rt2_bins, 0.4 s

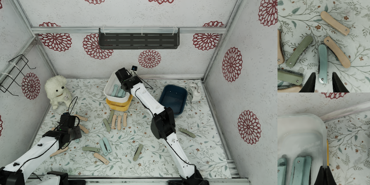R 545 -19 164, 70 -9 -71, -24 -96 -11, 6. L 266 309 69, 51 17 -84, 31 -95 -1, 28. Camera -130 -62 893, 64 0 -77, 0 -100 0

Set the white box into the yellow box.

0 128 128 128 128 128 128 255 128 128 128 128 128 128 183
